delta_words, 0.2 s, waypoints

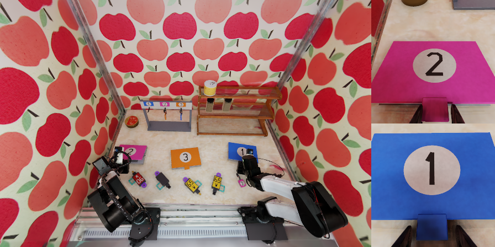R 353 870 401, 13 71 69, 98 0 -18, 52. L -354 827 402, 6 65 76, 100 -3 -5, 31. Camera 889, 0 77 64, 100 0 0

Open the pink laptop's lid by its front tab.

R right 0 tipaway 0 open 1 L left 4 up 45 away 30 tipaway 9 tipleft 1 close 4
